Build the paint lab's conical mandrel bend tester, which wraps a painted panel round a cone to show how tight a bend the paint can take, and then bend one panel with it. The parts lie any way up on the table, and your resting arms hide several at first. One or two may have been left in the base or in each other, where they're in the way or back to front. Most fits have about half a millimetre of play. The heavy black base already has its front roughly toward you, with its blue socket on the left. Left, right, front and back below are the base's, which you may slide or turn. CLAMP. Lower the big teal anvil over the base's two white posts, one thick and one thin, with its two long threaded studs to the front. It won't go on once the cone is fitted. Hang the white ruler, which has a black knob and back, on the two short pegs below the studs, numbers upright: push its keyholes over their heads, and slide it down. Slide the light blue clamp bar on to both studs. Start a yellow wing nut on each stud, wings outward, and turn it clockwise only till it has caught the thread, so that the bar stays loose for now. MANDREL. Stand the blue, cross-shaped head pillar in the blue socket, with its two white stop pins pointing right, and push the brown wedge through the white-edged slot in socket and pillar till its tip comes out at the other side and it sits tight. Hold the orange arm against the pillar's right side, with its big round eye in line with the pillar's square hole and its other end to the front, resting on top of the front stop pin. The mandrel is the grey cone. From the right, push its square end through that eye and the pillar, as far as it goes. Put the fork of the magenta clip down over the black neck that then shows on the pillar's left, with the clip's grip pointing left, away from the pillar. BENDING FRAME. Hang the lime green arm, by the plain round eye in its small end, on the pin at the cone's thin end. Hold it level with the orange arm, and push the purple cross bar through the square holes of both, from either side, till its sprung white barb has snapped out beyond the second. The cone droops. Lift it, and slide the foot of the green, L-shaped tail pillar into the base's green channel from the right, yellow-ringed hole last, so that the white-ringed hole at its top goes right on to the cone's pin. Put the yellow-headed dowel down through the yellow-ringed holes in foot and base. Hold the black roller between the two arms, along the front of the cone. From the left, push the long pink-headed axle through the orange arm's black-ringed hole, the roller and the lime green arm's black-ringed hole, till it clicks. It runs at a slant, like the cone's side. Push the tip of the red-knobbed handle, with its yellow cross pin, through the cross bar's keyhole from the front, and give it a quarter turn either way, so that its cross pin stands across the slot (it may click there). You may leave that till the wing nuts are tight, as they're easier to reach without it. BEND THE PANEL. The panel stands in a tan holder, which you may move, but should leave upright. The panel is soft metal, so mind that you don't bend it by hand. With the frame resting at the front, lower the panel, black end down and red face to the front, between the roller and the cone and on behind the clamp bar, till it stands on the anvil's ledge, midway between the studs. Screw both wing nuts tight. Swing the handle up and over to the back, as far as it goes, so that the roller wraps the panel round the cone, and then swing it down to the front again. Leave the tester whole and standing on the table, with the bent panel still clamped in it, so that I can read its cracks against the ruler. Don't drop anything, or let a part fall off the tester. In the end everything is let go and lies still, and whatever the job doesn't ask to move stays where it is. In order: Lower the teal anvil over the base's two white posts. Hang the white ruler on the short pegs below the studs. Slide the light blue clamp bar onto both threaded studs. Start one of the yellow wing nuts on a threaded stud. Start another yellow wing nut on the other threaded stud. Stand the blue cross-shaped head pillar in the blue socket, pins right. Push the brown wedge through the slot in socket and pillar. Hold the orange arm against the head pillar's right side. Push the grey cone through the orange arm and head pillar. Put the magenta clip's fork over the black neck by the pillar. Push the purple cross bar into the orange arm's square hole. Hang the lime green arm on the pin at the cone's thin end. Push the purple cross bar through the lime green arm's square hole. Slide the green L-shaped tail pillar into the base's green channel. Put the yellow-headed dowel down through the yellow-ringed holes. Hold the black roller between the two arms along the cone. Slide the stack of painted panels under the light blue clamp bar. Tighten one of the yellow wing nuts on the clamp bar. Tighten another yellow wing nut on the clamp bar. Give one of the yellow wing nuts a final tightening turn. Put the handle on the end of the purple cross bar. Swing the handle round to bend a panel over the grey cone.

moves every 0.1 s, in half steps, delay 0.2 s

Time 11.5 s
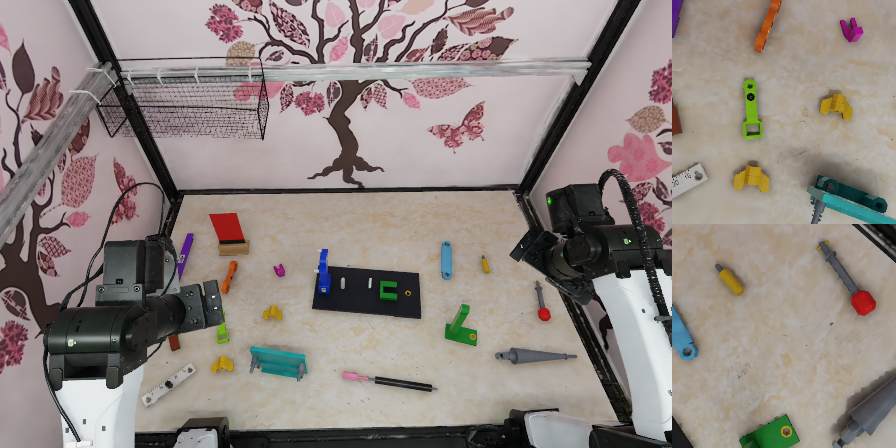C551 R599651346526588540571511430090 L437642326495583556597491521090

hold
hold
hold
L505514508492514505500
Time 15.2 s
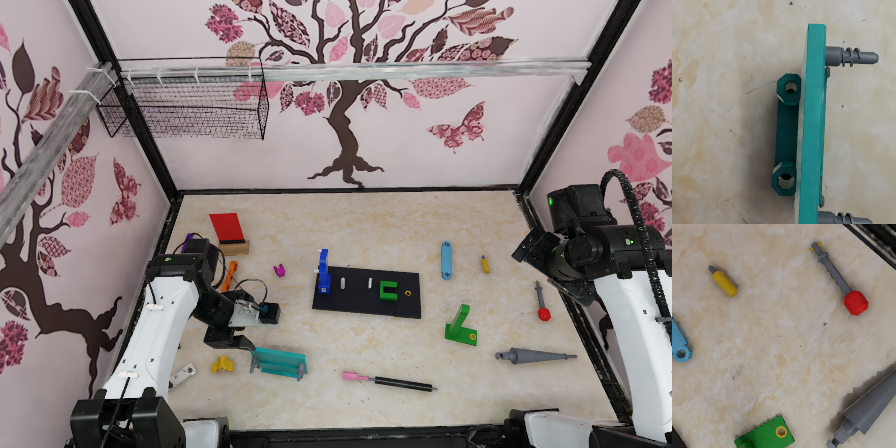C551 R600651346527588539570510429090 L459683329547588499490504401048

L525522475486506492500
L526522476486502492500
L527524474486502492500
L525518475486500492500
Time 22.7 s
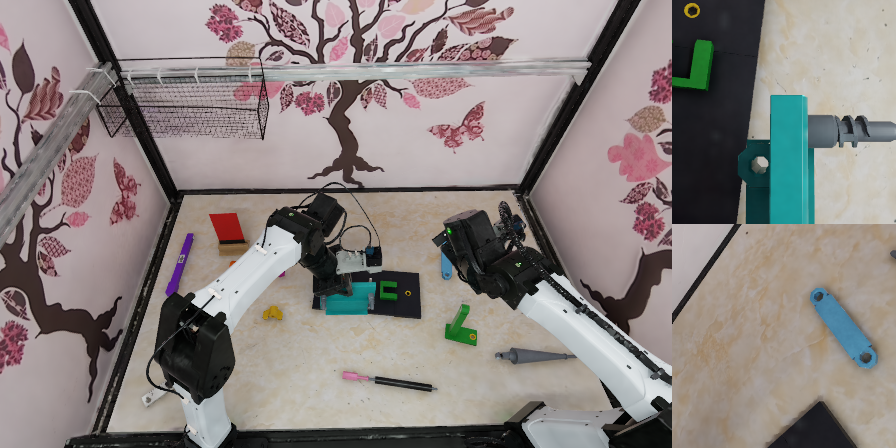C551 R565663366514569571561550439090 L509679355550587498504496400010

R437530499516502512500 L512494576510498499491
R424536491517498515500 L509492590511496497491
R443532493514500511500 L504494575511498497491
R445530494515502514500 L495502562507498500491
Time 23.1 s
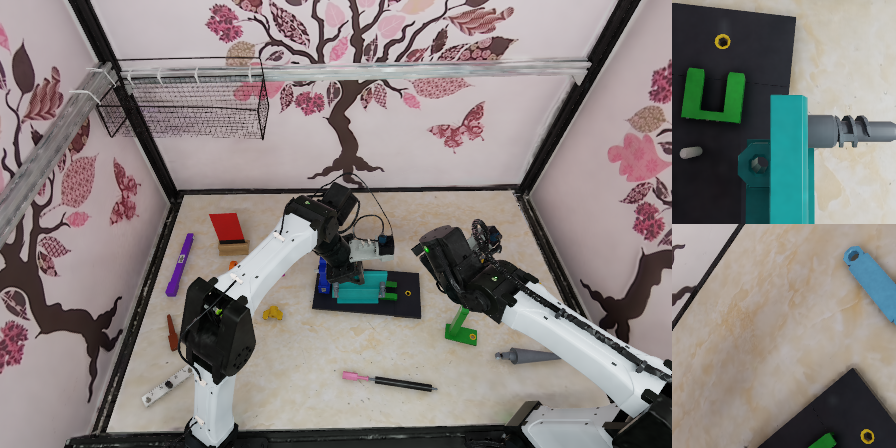C551 R554668365507566575561556445090 L515680362550587498502497400010

R441530490516502517500 L494506552507500500491
R428536484515498518500 L497508555507500500491
R446530488512502514500 L497508547508500498491
R446530493514504520500 L498512538508500498491
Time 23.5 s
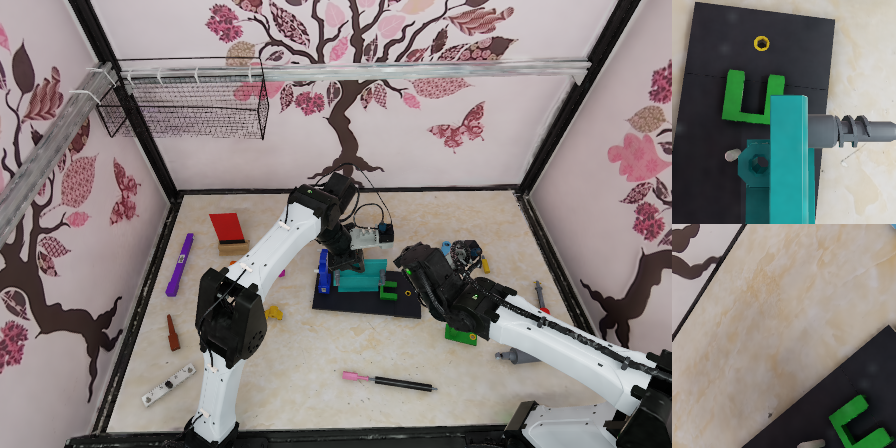C551 R543673362498562578559564450090 L515681370550587499504497400010

R441534492515504525500 L499514528508502498491
R429544490516502531500 L500518526509502496491
R448534494511502523500 L500518526509500496491
R449532499514504527500 L500516526508500498491
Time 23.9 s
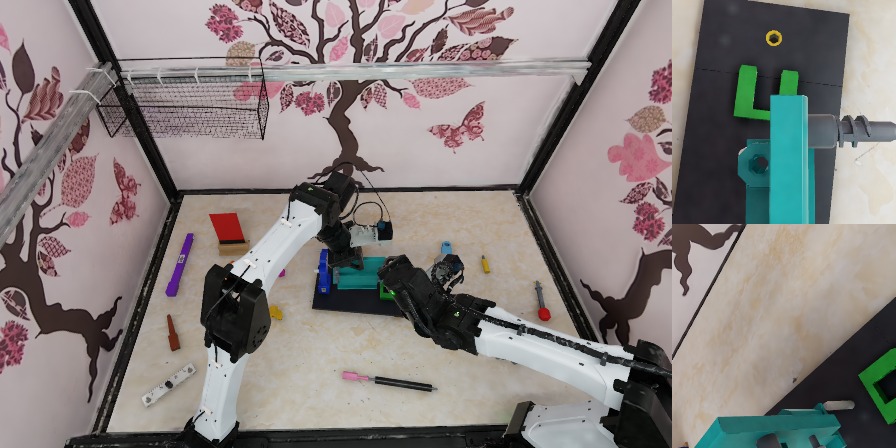C551 R533679359490558581554571455090 L515683372549587499504497400010

R444534503517502534500 L500506526509500496491
R439546500517500534500 L502500527509500496491
R447558498513498529500 L500500526509500496491
R458546500512498526500 L500500526509500496491
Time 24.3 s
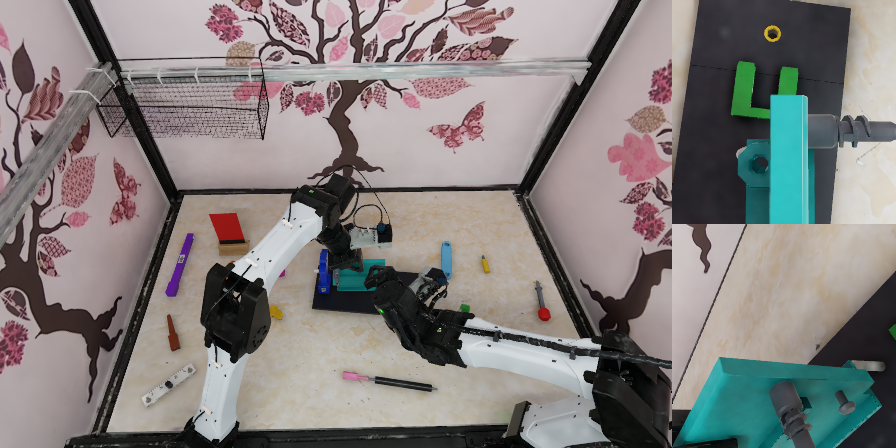C551 R525686358482553583545580460090 L515685372549587498504496400010

R468538499510498522500 L500502523509500496491
R472532497509498520500 L501502517507500497491
R475528494507498516500 L501504510
R481528493505498515500 L501504503
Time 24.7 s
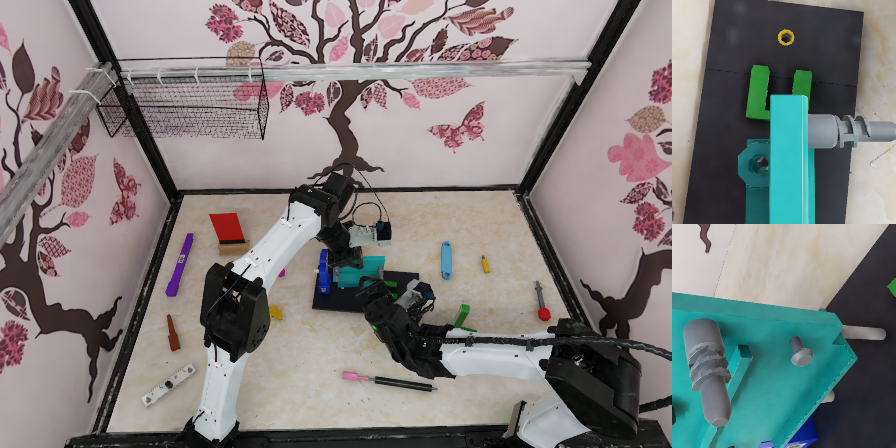C551 R519695358476548584538585463090 L515684374550586501504499400010

R487526494504498512500 L499506497
R490526494503500511500 L499504497
R490524494502498508500 L499502497
R491524495502498508500
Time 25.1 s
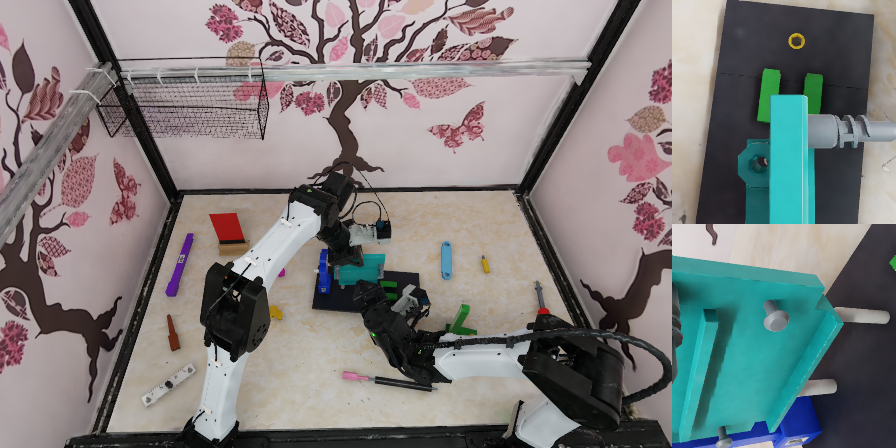C551 R517698358472544585534588465090 L515685376551586502504501400010

R493526493503498507500
R495526492
R496522491
R496514491
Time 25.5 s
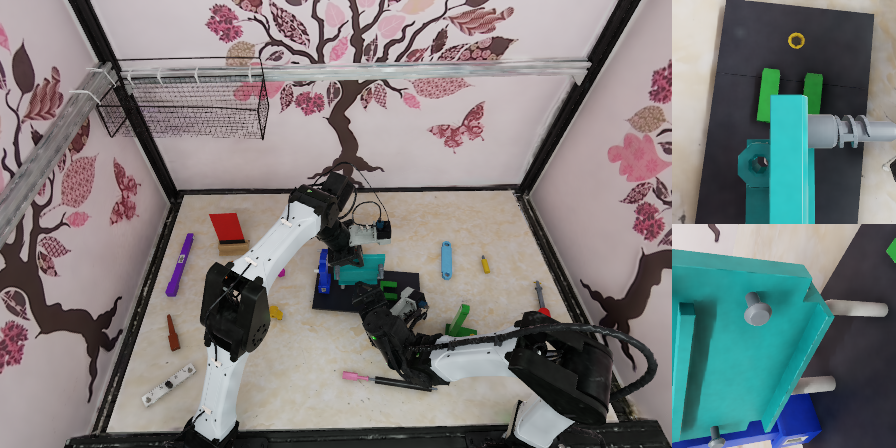C551 R516701358471542586531589467090 L515685376551586502504501400010

R496512491
R498514492
R501516491
R502516492
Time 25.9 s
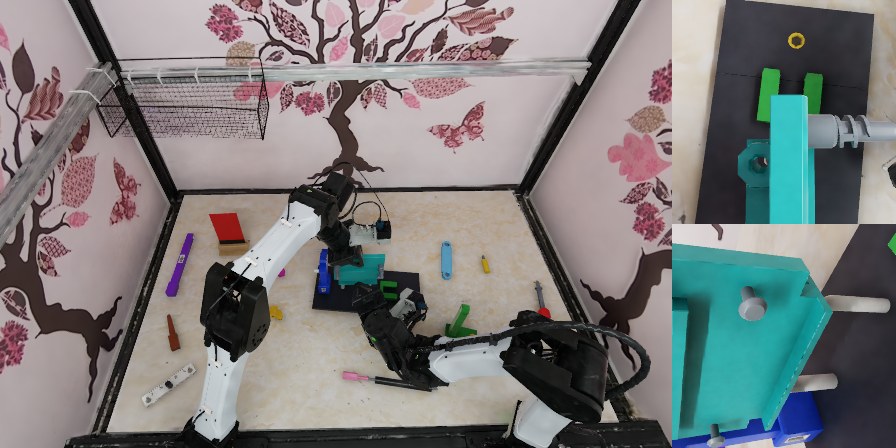C551 R516701358470541586529590468090 L515685376551586502504501400010

R502510497
hold
hold
hold
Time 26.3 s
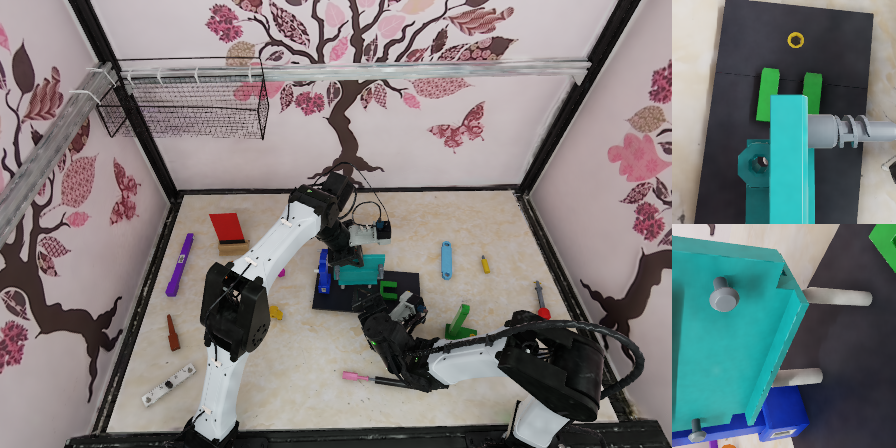C551 R516703357469542586530589467090 L515685375551586502504500400010

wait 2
L500506500
L500512500
L500518500
L502514501
L504504505
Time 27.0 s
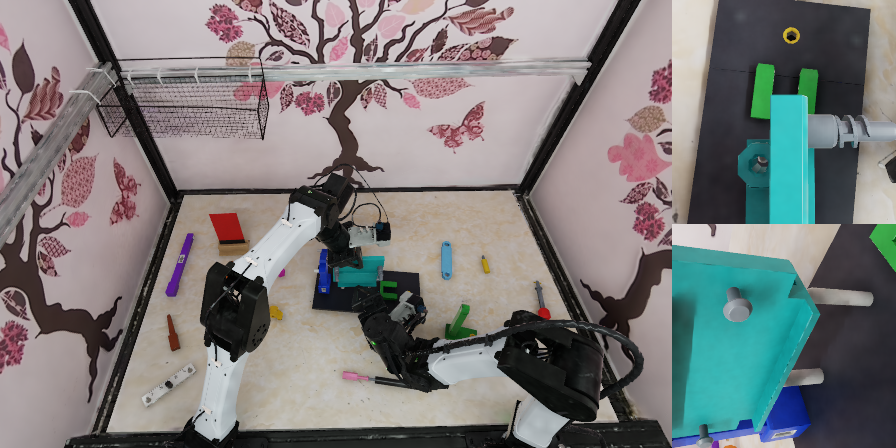C551 R516703357470542586530590467090 L514686375550587501504499400010

L504500505
L501496503
L502494501
L502494501
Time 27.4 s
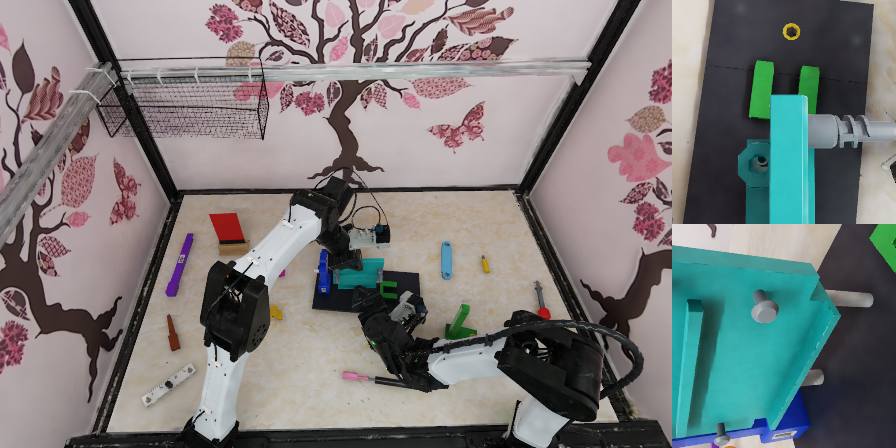C551 R516703357470541586530590467090 L515688375550586501504499400010

L502494501
L502494501
L500492500
L500492500
L500492500
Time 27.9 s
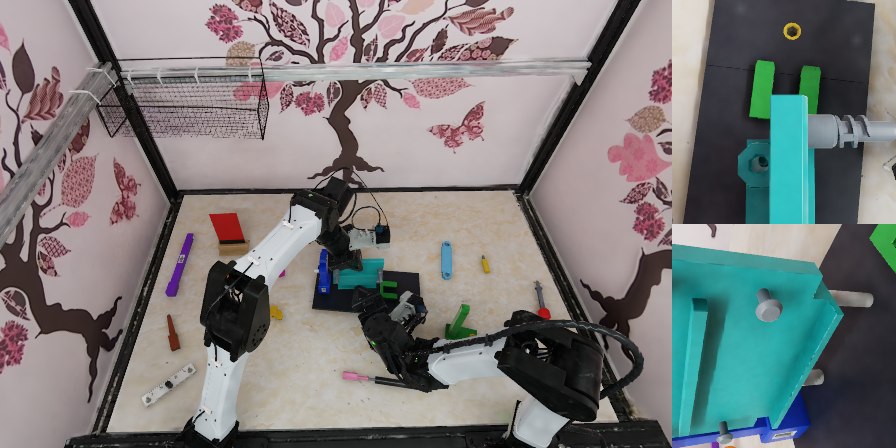C551 R516703357470541586530590467090 L515689375550586501504499400010

L500492500
L500492500
L500492500
L500496500
L502502501
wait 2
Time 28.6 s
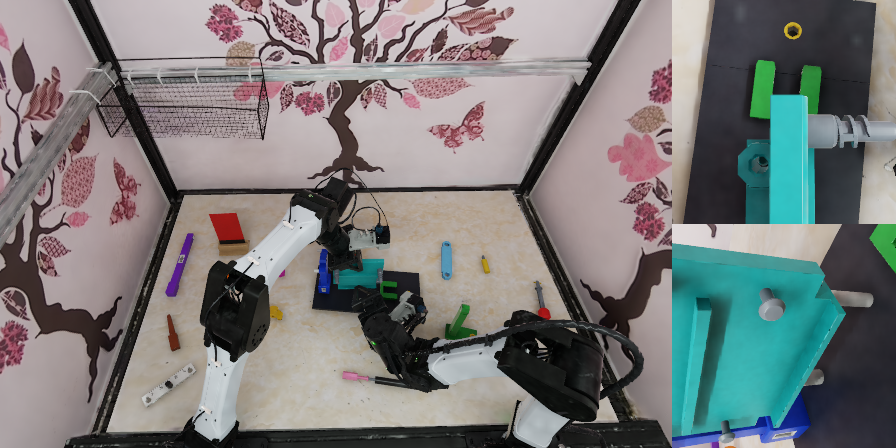C551 R516703357470541586530590467090 L515689375550586501504499400010

hold
hold
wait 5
L501506503
L503514507
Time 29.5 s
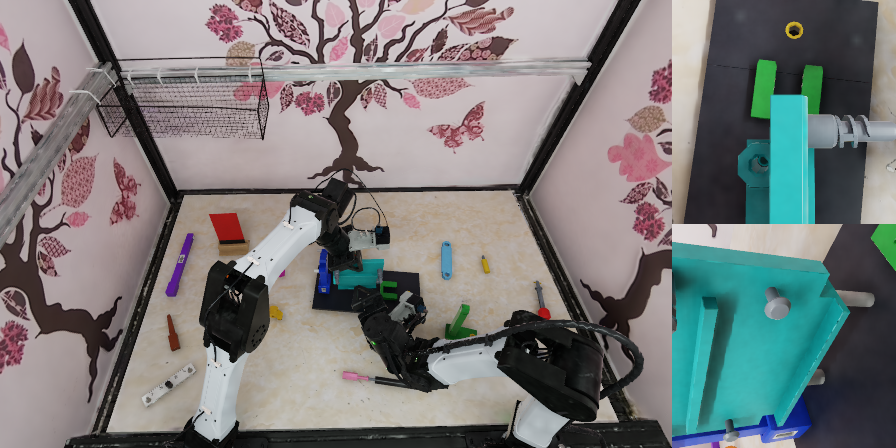C551 R516703357470541586530590467090 L515689375551586502504500400010

L503522507
L502526508
L502530508
L503530507503500499491
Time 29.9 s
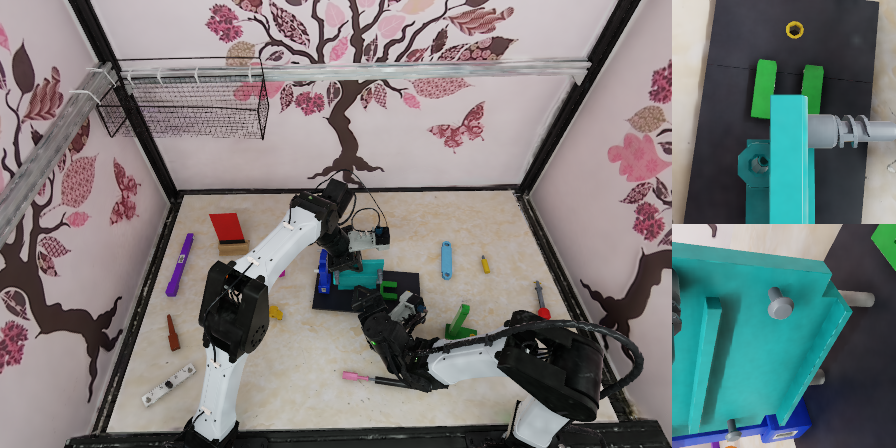C551 R516703357470541586530590467090 L515690375551586502504500400010

L502530504
L501528505
L501520505
L502518504
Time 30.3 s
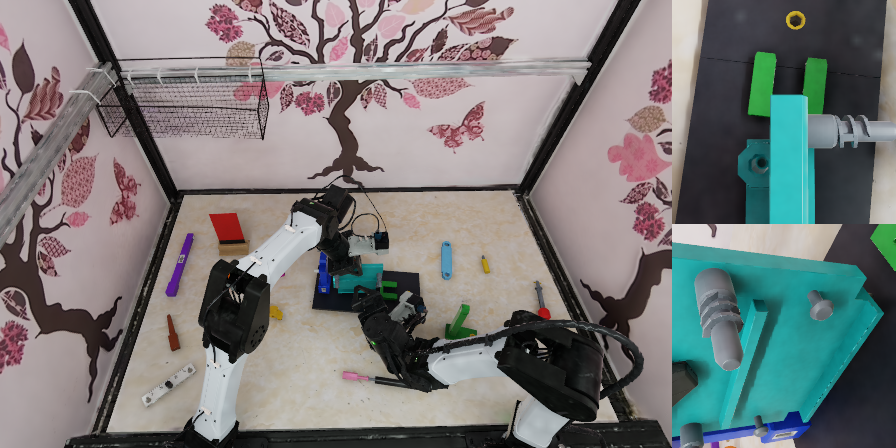C551 R516703357470541586530590467090 L515695375551586502504500400010

L502514504
L501516503501500503491
L499516502
L499516502
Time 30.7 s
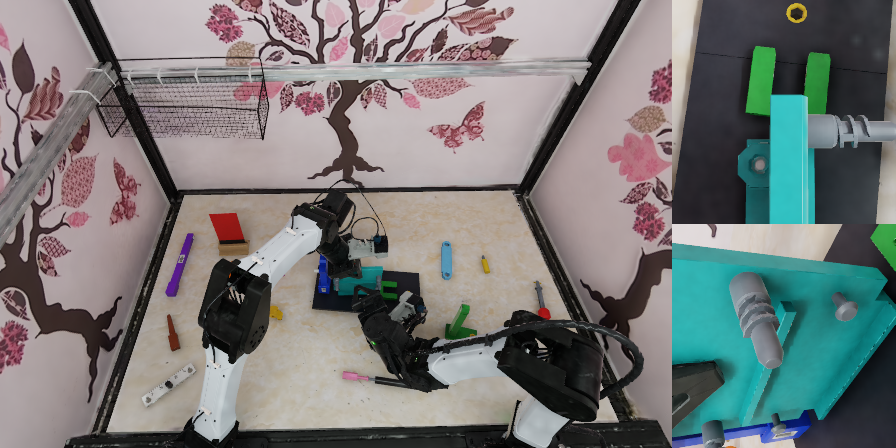C551 R516703357470541586530590467090 L515697375551586502504500400010

L499514502
L499510502
L498508503
L498510503
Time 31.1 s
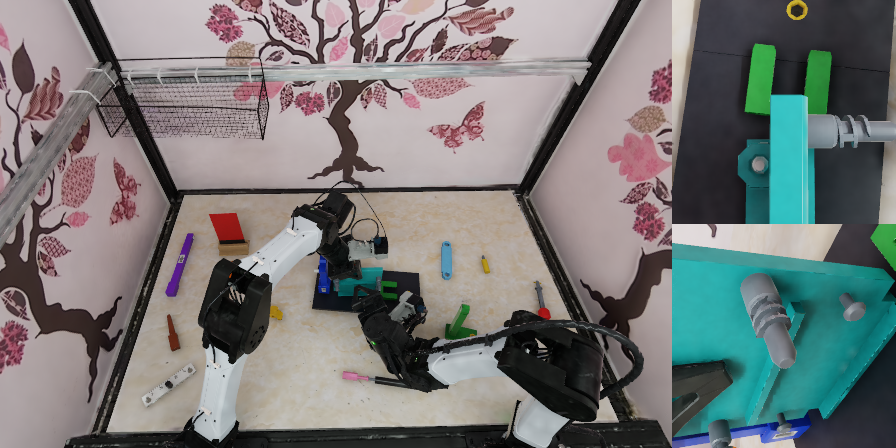C551 R516703357470541586530590467090 L515698375551586502504500400010

L498508503
L499510502
L498508503
L499508502
L499508502
L498508503
L498508503
L499508502
L499508502
L499508502
L499504502
L500500500
L500500500500500500514
L499500502500500500511
L499500502500500500509
L499502490
L500502488
L499502490
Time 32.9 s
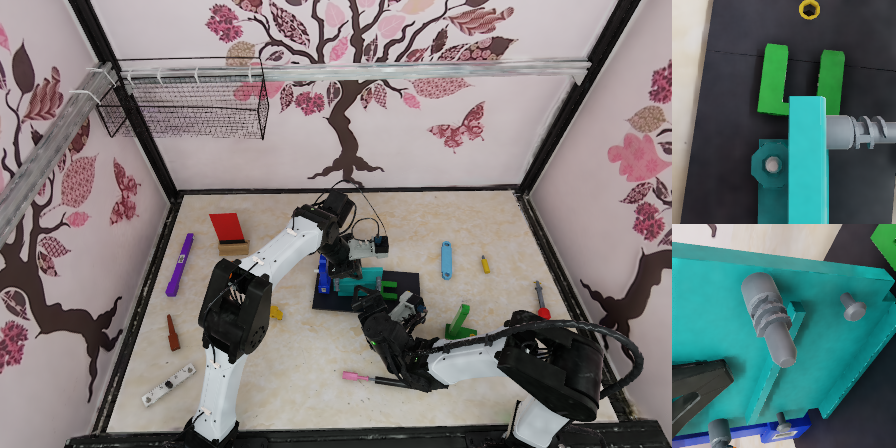C551 R516703357470541586530590467090 L515698376550586505504503400021

L499500490
L499498490
L502500489
L502500489
L501498491
L500498493
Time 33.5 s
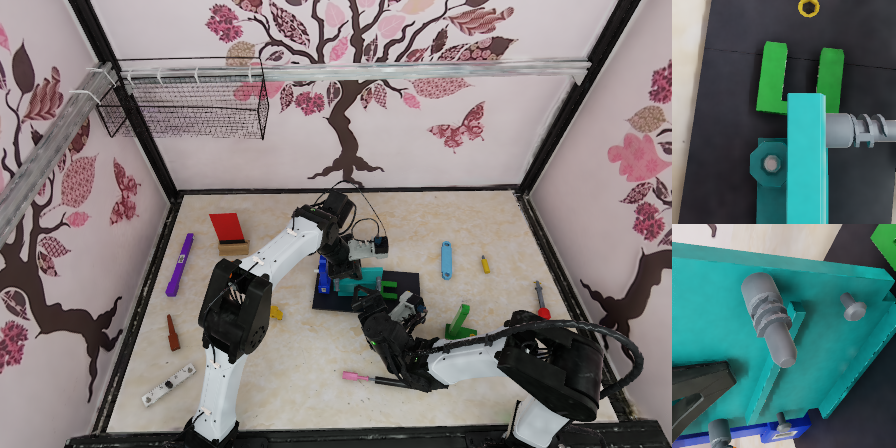C551 R516703357470541586530590467090 L515698376550587504504503400021

L500498496
L502498497
L503498499
hold
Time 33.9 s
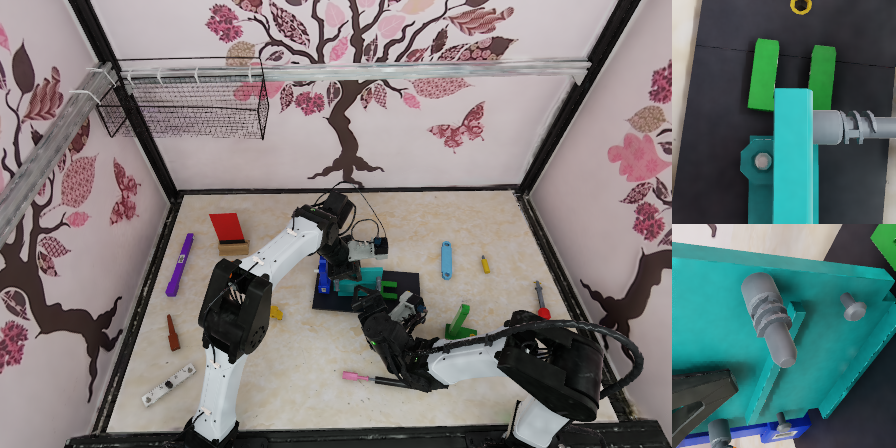C551 R516703357470541586530590467090 L514699375550587503504501400021

hold
hold
L485486498497500501500
L467472496496502502500
L457456486490500505500
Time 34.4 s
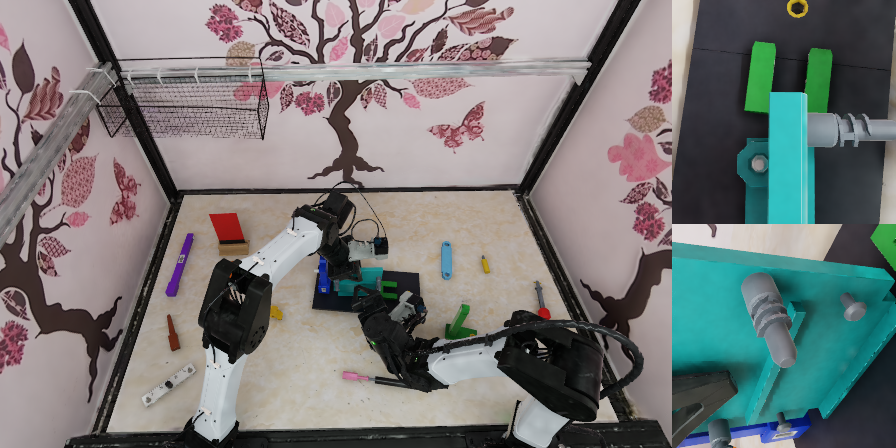C551 R516703357470541586530590467090 L514698375550587502504500400021

L447438484489498507500
L451430480478496513528
L457432474466498517528
L440424499471482520515
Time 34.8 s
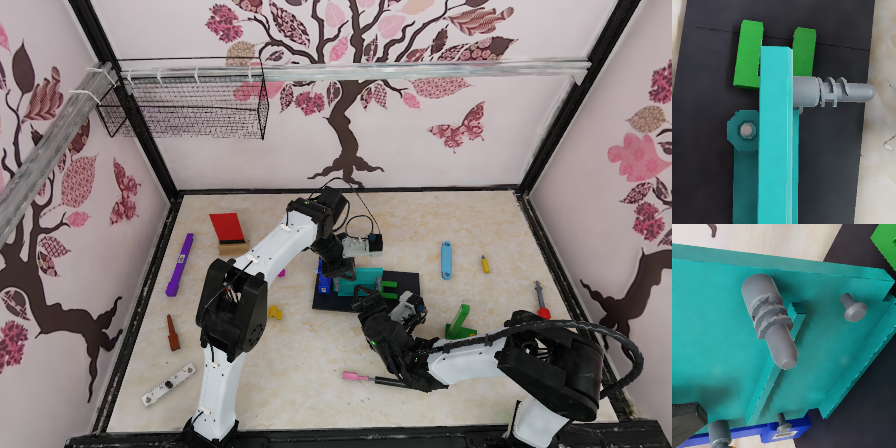C551 R516703357470541586530590467090 L510694373548588497505495400027

L417442513472468523500
L396474514474458524500
L390490519479452522500
L408508516483460520500
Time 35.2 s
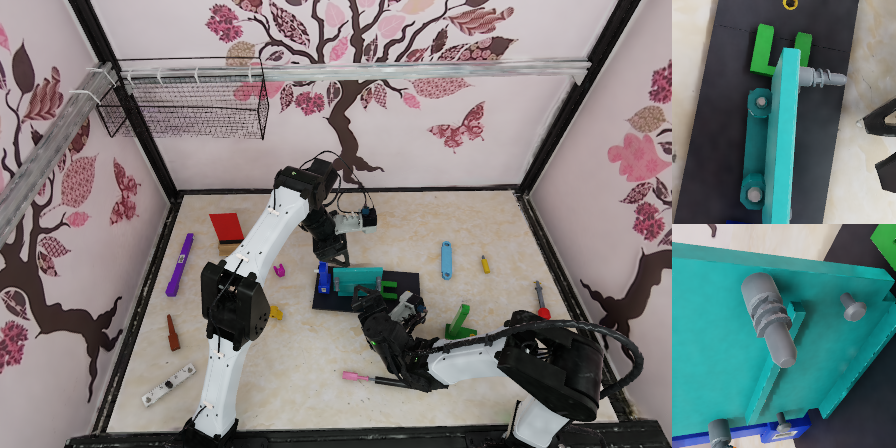C551 R516703357470541586530590467090 L504677377546589497513489401048

L411512511486462519500
L407512507488462520500
L412510502489466519500
L405498503492464516500
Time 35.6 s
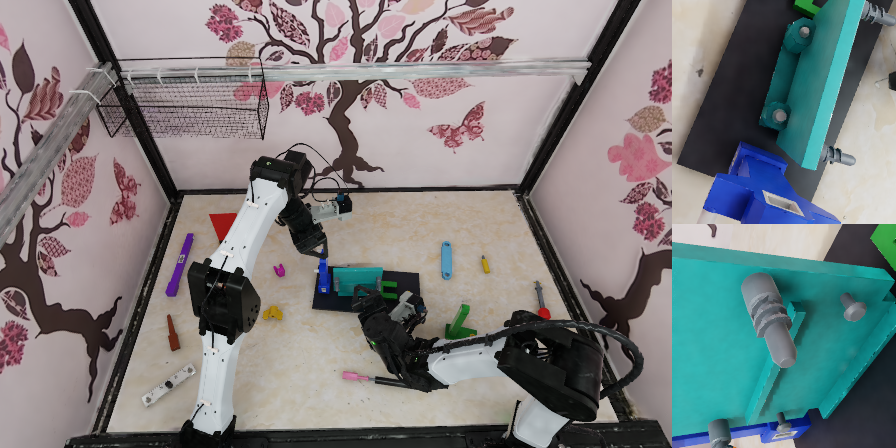C551 R516703357470541586530590467090 L491677380541591498534483407048

L403488502495462516500
L414486499496466514500
L410486497498464515500
L406490492495462516500
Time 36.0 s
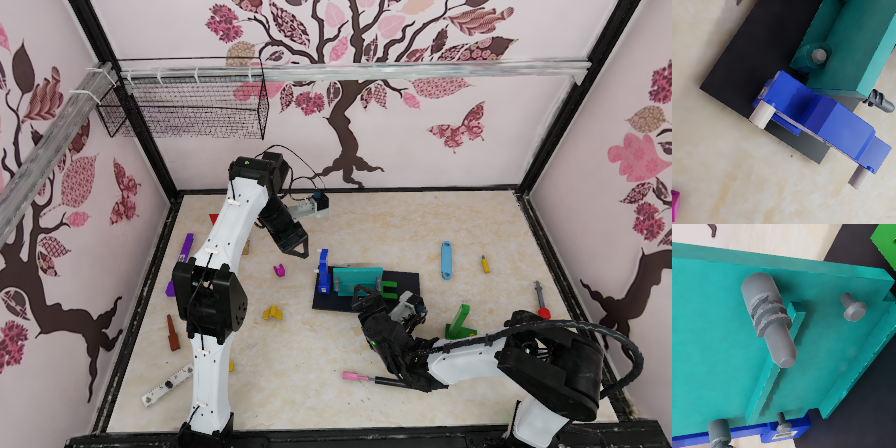C551 R516703357470541586530590467090 L478678382536593500551480416048

L417496489493466515500
L412494491495464516500
L408494486492462516500
L419496486493468515500
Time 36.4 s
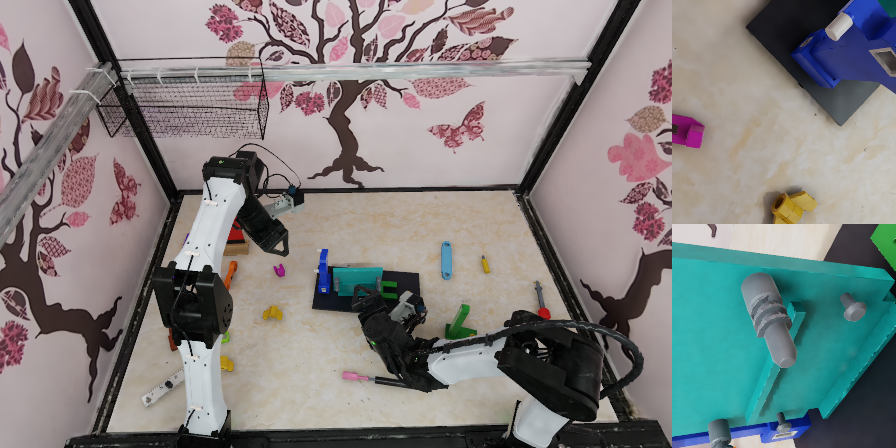C551 R516703357470541586530590467090 L466676381533594503565480427048

L414492483495464516500
L410494475492462516500
L423496476493468515500
L417494475493464515500
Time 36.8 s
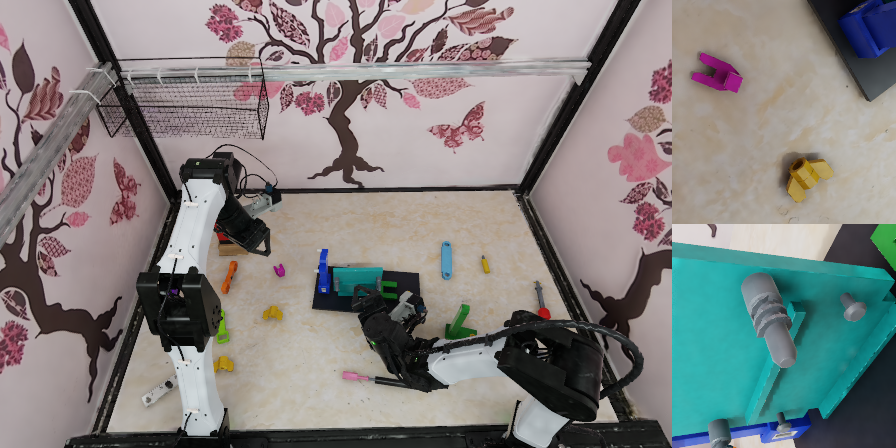C551 R516703357470541586530590467090 L454676380529596505577480440048

L414496468493462515500
L426498471493468515500
L419496467493464515500
L416496465493460515500
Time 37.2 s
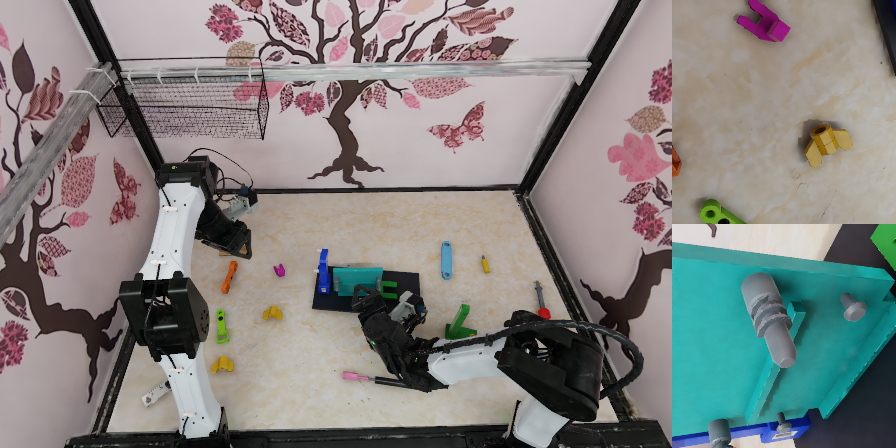C551 R516703357470541586530590467090 L443675376524597507587481455048

L428500468492468514500
L423502465493464515500
L421506461491462515500
L435508465492468514500
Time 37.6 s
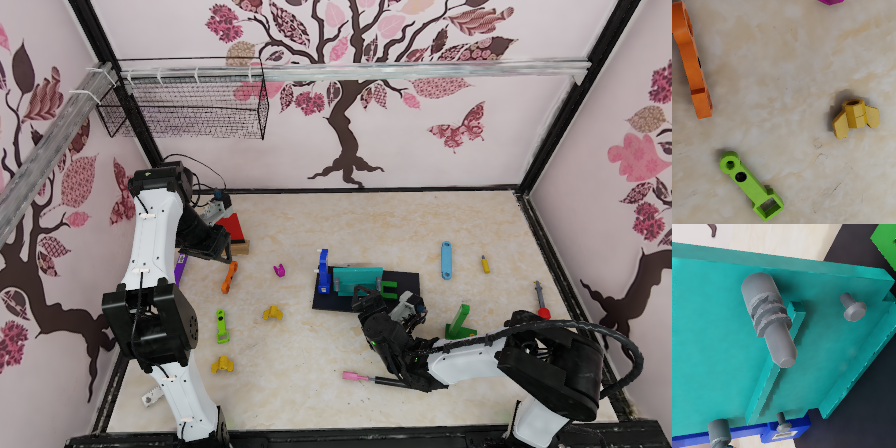C551 R516703357470541586530590467090 L432674372520598508594483472048

L430512462491466515500
L429520455489464514500
L441520459488468512500
L437524454487466513500
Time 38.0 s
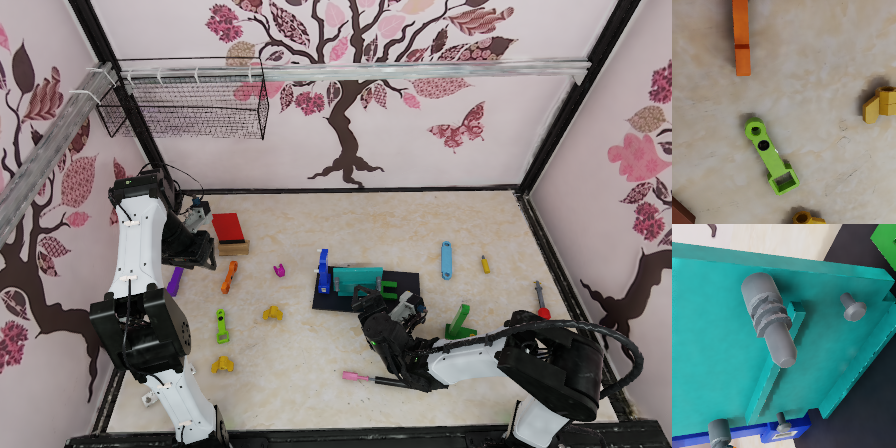C551 R516703357470541586530590467090 L424675367516598507598485488048

L437530450486464512500
L446528453486470512500
L443530447484468511500
L446534443483466513500
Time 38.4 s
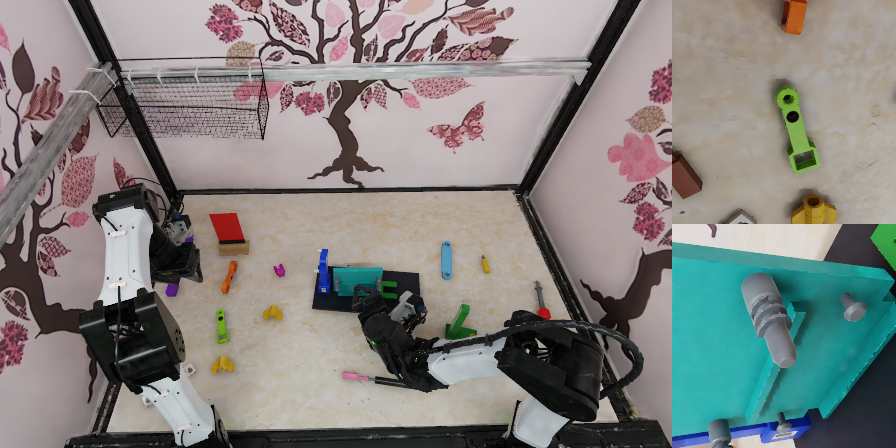C551 R516703357470541586530590467090 L417679361514599504599486504048

L452530445484470511500
L450532439483468513500
L451534435481466512500
L460532438482470510500
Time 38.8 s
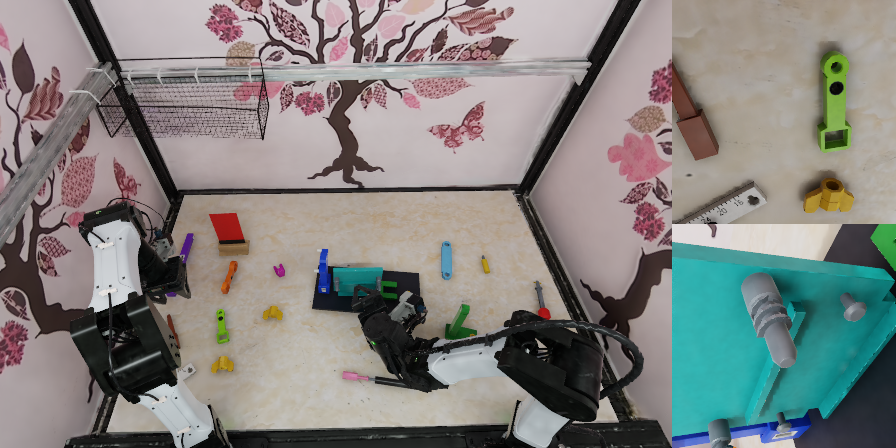C551 R516703357470542586530590467090 L409685353512599498597488523048

L459534433482468510500
L462536428479466511500
L466530433482470510500
L471532428480470509500
